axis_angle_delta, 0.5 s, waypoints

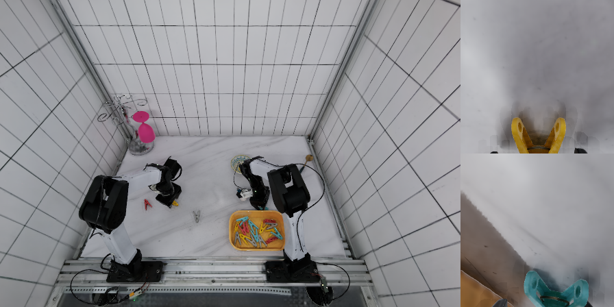R 262 -219 20, -35 -26 -90, 88 -41 -23, 47. L 292 212 21, -1 -1 -100, 88 -48 -1, 46. Camera -134 -63 887, 64 0 -77, 0 -100 0

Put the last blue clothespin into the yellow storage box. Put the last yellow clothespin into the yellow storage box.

right position: 0.6 0.0 0.1; rotation: 0.37 -0.84 0.39 1.8
left position: -0.1 0.1 -0.6; rotation: 0.49 0.76 0.43 0.2; gripper: 4.7
